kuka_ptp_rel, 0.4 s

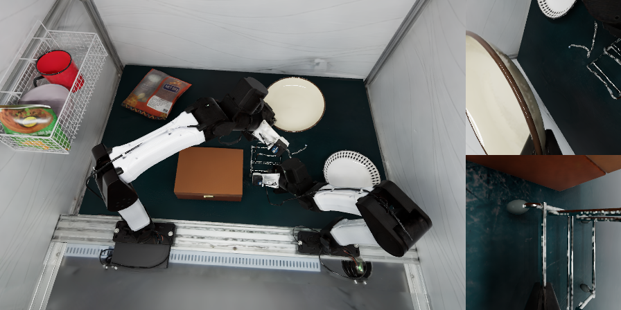R joints 39 78 15 21 3 -62, 246 -118 36, 61 43 -67, 74 -1 67, 3. L joints -55 96 98 -42 0 91, 280 -81 312, 44 -63 -64, -37 53 -77, 7. Camera -158 10 927, 46 2 -89, 6 -100 1

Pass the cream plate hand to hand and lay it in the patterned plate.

R: PTP_REL {A1 -0.19, A2 0.09, A3 0.22, A4 -0.44, A5 -0.24, A6 0.03}
R: GRIP(0.0)
L: PTP_REL {A1 -0.07, A2 -0.07, A3 0.17, A4 0.03, A5 -0.18, A6 -0.10}
L: GRIP(0.0)
